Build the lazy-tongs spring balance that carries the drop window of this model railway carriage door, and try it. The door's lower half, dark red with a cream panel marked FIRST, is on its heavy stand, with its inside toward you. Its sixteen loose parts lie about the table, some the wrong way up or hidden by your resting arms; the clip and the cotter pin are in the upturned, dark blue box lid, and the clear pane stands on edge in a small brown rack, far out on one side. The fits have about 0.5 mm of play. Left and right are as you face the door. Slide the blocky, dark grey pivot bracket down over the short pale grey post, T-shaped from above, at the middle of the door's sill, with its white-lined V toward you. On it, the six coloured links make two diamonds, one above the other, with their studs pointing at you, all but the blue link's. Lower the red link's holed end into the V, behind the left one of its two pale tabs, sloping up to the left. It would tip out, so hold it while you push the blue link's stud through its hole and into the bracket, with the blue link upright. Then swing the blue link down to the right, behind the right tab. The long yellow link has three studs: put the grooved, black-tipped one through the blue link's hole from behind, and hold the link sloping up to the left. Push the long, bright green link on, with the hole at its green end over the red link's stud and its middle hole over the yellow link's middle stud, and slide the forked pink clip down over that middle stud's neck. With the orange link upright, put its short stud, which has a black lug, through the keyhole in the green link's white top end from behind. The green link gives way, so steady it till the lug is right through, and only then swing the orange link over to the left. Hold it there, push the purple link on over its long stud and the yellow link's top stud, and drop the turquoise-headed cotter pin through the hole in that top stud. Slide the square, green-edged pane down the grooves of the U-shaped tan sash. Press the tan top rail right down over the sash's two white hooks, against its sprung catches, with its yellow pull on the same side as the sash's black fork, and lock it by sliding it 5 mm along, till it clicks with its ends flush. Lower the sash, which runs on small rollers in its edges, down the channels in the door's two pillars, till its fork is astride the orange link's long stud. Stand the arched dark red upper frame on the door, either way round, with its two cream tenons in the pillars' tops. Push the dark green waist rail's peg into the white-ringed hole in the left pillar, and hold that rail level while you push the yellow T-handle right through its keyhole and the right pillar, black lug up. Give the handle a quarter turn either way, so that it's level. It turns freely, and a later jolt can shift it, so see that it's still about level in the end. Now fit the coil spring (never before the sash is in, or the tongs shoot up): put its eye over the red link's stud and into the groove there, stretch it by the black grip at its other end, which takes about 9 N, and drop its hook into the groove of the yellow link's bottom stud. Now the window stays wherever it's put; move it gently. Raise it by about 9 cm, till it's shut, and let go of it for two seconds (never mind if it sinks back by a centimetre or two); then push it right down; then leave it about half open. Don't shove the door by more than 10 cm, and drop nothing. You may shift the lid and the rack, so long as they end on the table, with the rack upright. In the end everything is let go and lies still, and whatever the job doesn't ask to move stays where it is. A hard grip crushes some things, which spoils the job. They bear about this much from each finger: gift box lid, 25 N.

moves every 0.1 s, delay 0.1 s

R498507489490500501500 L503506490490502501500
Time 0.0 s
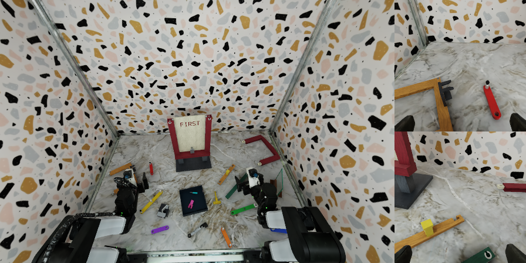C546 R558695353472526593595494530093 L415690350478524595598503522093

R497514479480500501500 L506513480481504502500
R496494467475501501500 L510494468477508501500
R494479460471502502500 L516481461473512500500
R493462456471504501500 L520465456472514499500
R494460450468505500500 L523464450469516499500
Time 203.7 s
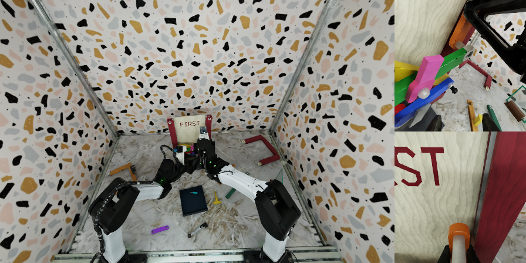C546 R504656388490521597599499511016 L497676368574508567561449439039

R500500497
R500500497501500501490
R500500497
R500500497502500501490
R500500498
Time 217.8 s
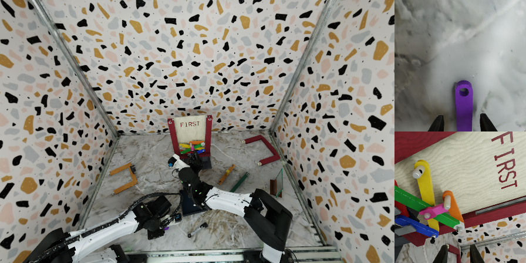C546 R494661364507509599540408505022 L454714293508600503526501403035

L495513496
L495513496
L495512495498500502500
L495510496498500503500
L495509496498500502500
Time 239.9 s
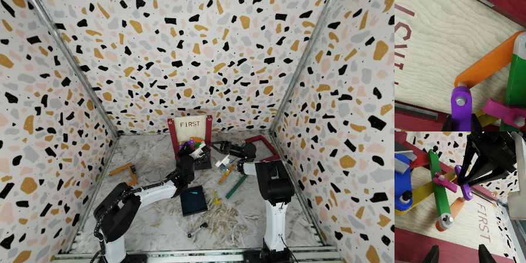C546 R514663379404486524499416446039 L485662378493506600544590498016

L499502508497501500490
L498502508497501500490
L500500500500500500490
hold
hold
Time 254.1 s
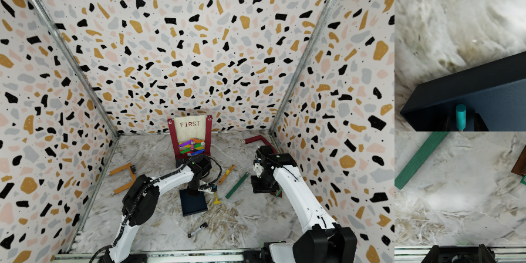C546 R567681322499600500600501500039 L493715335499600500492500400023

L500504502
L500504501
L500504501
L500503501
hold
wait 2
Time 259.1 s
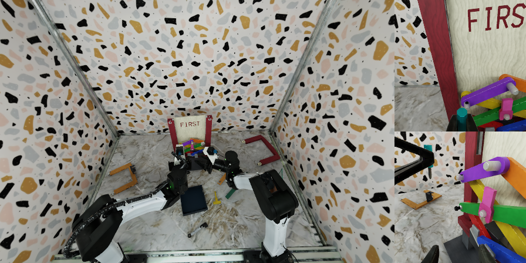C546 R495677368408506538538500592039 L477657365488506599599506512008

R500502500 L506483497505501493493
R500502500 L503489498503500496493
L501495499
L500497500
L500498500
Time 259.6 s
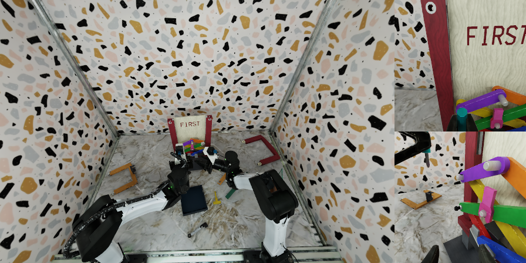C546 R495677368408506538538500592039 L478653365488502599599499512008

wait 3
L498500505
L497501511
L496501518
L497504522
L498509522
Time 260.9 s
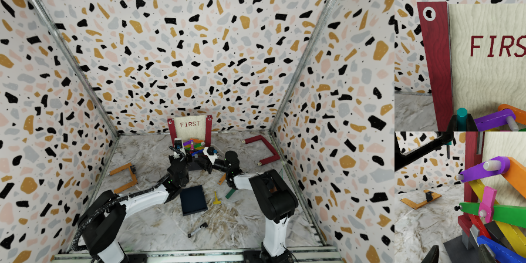C546 R495677368408506538538500592039 L477651372487500599599497513008

L500509511498501502493
L501511511498501503493
L501512511498501503493
L500512509498501503493
L499510507498501502493
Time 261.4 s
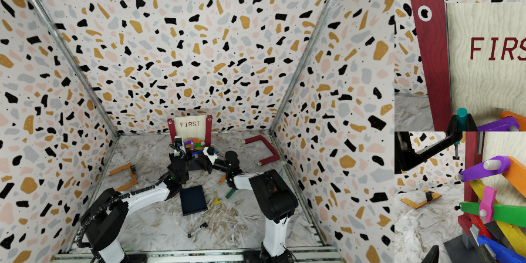C546 R495677368408506538538500592039 L477652374487500599599497513008

L499508506
L500508505
L500508505498501502493
L500508505
L500508505
L500507503
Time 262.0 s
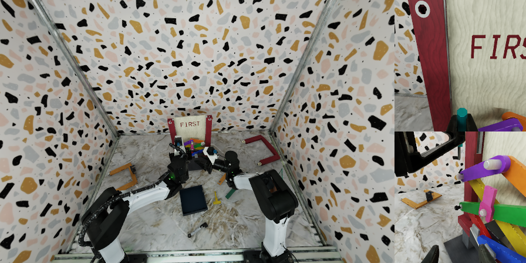C546 R495677368408506538538500592039 L477652376488500599599498512008

L500505501
L500502500
hold
hold
hold
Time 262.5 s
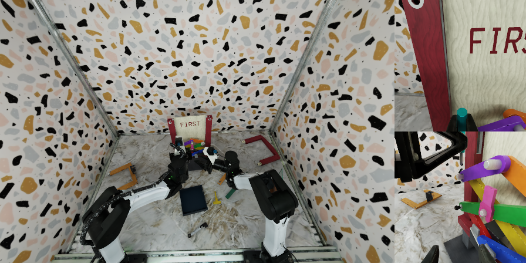C546 R495677368408506538538500592039 L477654376488502599599499512008

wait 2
L499501501498500501493
L498503502496500502493
L498503502496500501493
L499500502497501500493
L500499500
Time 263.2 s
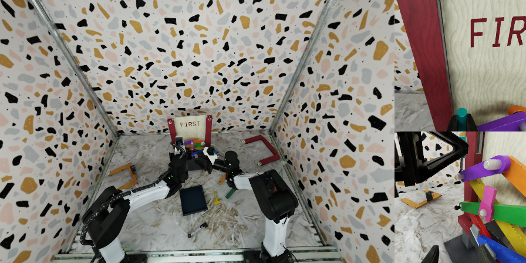C546 R495677368408506538538500592039 L476656377488505599599502512008

L500498500
L500496499
L499495499
L499495499
L499494499
L499495499
L499495499
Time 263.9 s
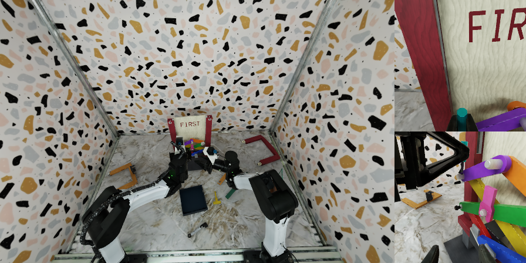C546 R495677368408506538538500592039 L477657377489507599599503511008

L499495499
L499495499
L499495499
L499495499
L499495499
L499496499
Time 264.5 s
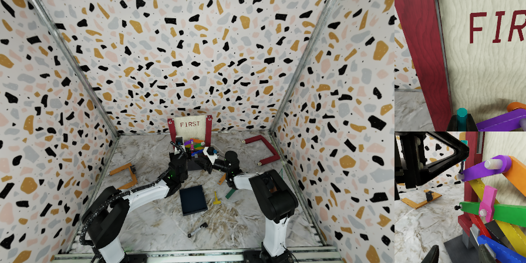C546 R495677368408506538538500592039 L476656377489507599599502511008

hold
hold
hold
hold
L501501500
L503501499
L503501499
L503501499
L503501499
L503501499
L502501499
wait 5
L501502500
L501502500
L501502500
L501502500
L500502500
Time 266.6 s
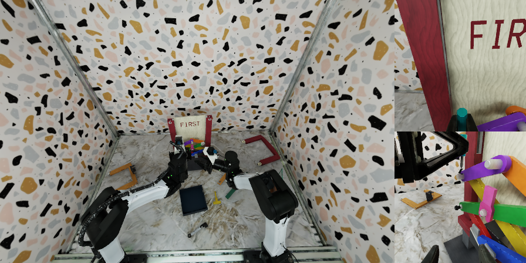C546 R495677368408506538538500592039 L476655377489506599599501511008

L500503500
L500502501
L500502501
L500502500
L500502500
L500502500
L500502501
L500502501
L500502500
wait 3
L500501500
L500502500
L500503500
L500503500
L500502500
L500502500
hold
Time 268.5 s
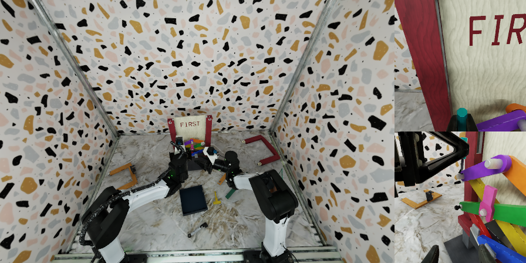C546 R495677368408506538538500592039 L477656377489506599599501511008

hold
L499501499
hold
L499501499
L499502499
L499502499
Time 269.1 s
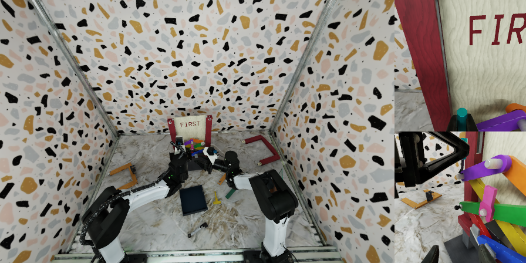C546 R495677368408506538538500592039 L477656377489506599599501511008

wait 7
L500501500
hold
hold
hold
L500501500499500499493
hold
L500502500
L500502500
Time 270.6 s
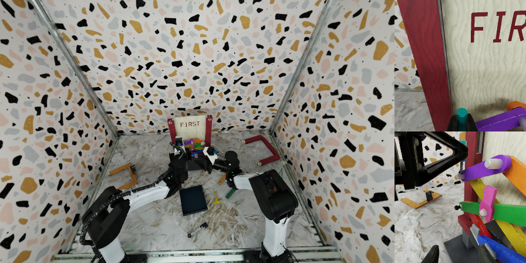C546 R495677368408506538538500592039 L476657377489506599599500511008

L500503500
L500503500
L500503500
L500503500
L500503500
L500504500
L500504500
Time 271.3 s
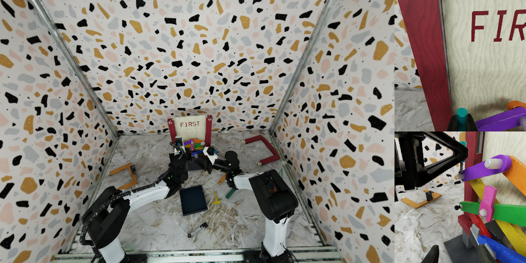C546 R495677368408506538538500592039 L476657377489507599599500511008

L500504500
L500504500
L500504500
L500505500
L501505500
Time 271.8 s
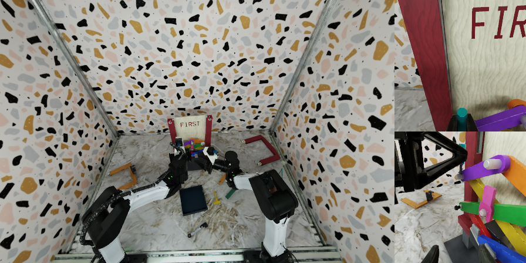C546 R495677368408506538538500592039 L476658376489507599599500511008

L501505501
L501505501
L501504500
L500503500
L500503500
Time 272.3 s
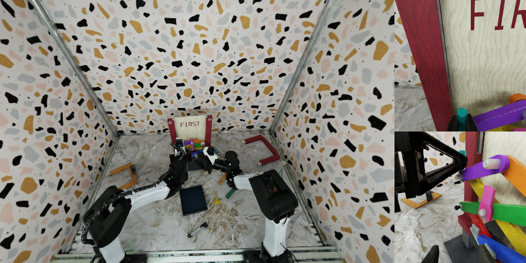C546 R495677368408506538538500592039 L476660376489508599599501511008

L500503500
L501503500
L501503500
L501503500
L501503500
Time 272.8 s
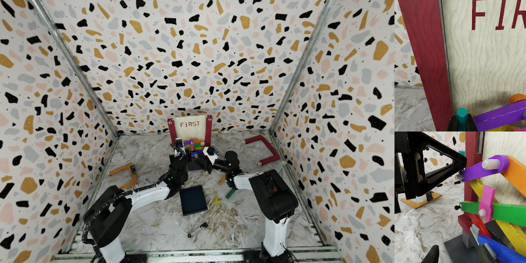C546 R495677368408506538538500592039 L476660376489507599599500511008

L501503500
L501503500
L500503500
L500503500
L500503500
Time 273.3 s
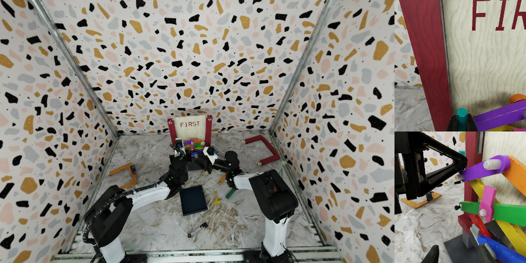C546 R495677368408506538538500592039 L476660376489506599599499511008

L500503500
L500503500
L500503500
L500503500
L500502500
L500502500
L500502500
L500502500
L500502500
L500502500
L500502500
L500502500
L500502500
L500502500
L500502500
L500502500
hold
L500502500500500501514
L500502500500500501510
L500502500500500501507
L501492500
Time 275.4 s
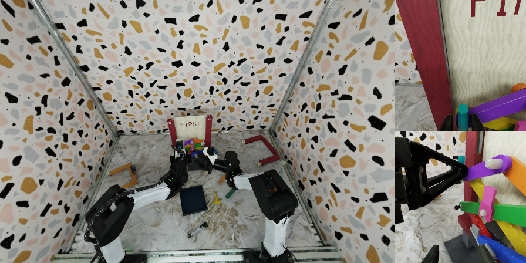C546 R495677368408506538538500592040 L476664376489510599599503511018

L501482501505500497500
L501482501505500496500
L501482501505500496500
L501482501505500496500
L501484500504500496500
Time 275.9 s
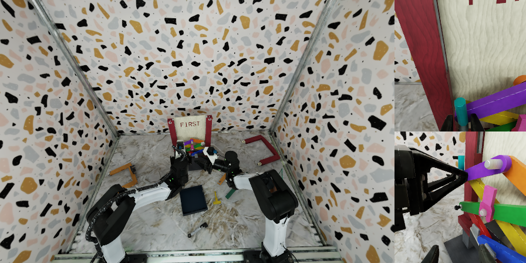C546 R495677368408506538538500592040 L476665376489510599599504511017

L500486500503500497500
L500490500
L500492499
L500495499
L500498499
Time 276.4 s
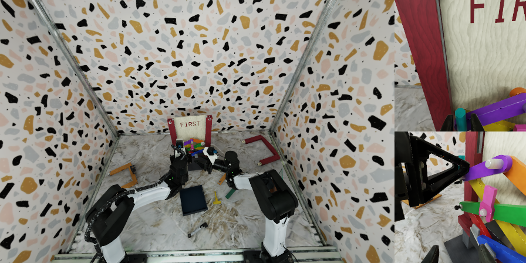C546 R495677368408506538538500592040 L476661377489507599599501511017

hold
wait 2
L500501497
L500500493
L500502484499499500500
L500505476498498499500
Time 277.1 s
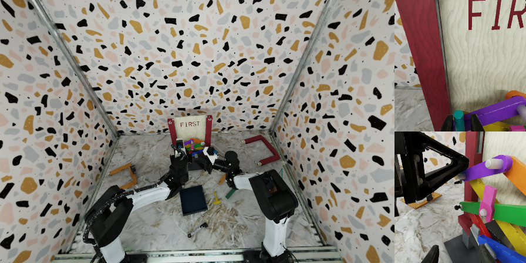C546 R495677368408506538538500592040 L477659376490506599599500510017

L488519469492497497500
L477530467486496494500
L453543472477493487500
L438551477469490480500
L429557482464486474530
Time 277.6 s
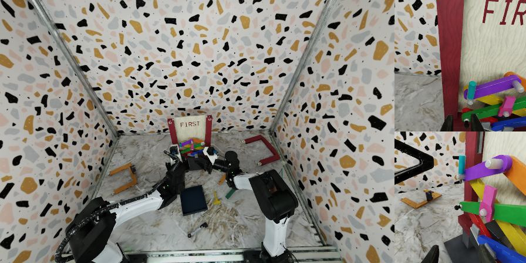C546 R495677368408506538538500592040 L472660364489516598599489512017

L426562484460483470530
L434563483460481468517
L442556484461480466500
L448548484464477465500
L451543484466475465500
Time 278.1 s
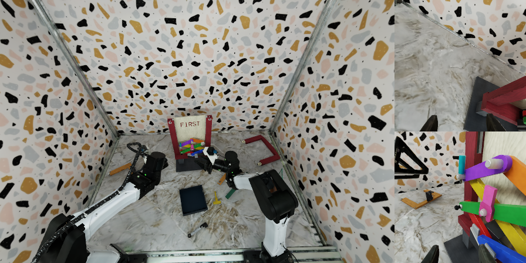C546 R495677368408506538538500592040 L444670364483555582581461544047

L454542484467472466500
L457545485466471466500
L459547484466469467500
L461545483466468467500
L463541483468466468500
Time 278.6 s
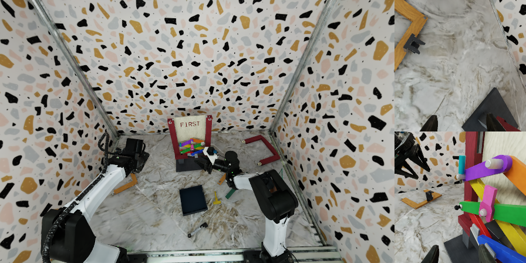C546 R495677368408506538538500592040 L422676366487582556537451579047

L465539483468465468500
L467538483468464468500
L468536483468463468500
L470534484470464470500
L472532484471465472500
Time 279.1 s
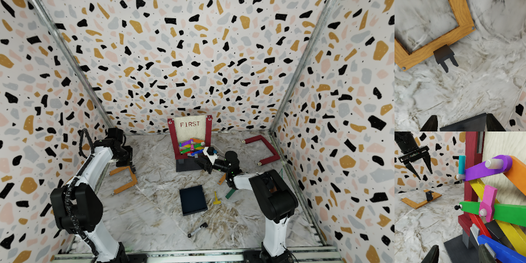C546 R495677368408506538538500592040 L404683369502595532482469593047

L479529484475472477500
L485526485479478481500
L496522482482486486500
L502519481485492490500
L505518481487495493500
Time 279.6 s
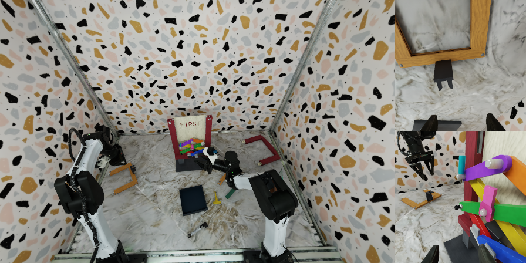C546 R495677368408506538538500592040 L393687372514597522451488586047

L504518482488497494500
L503518483488497495500
L503518483489498495500
L502516485490498496500
L501511489493499497500
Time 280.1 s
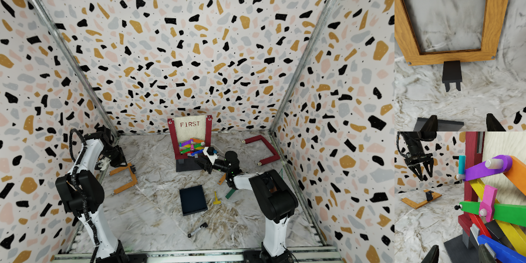C546 R495677368408506538538500592040 L394689369517597516449495586047

L500506492495499498500
L500503495
L500501498
hold
hold
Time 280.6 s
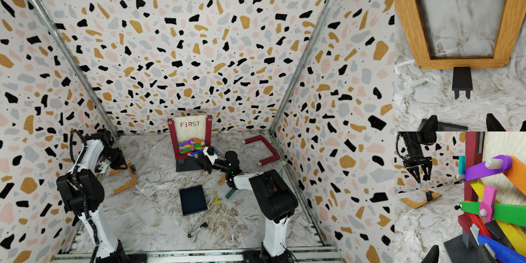C546 R495677368408506538538500592040 L394691367520597511448501585047

hold
L502505504501501501500
L503510506502501501500
L504522508
L505531508
L504526508
L505523509503500501500
